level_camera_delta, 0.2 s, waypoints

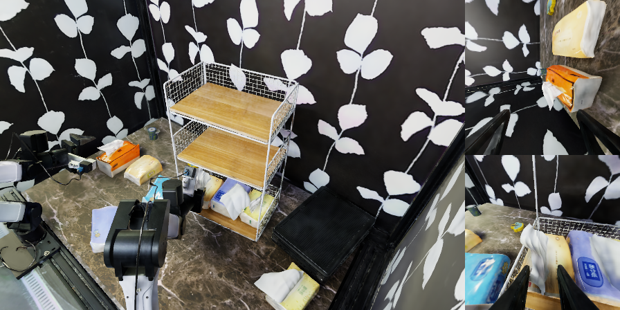R -120 707 659, 29 33 90, 95 2 -31, 42. L -523 650 796, 56 35 75, -21 94 -28, 95. Camera 800, 0 64 77, 100 0 0

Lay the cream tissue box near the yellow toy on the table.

R512514515496498499499 L500503498498500501501
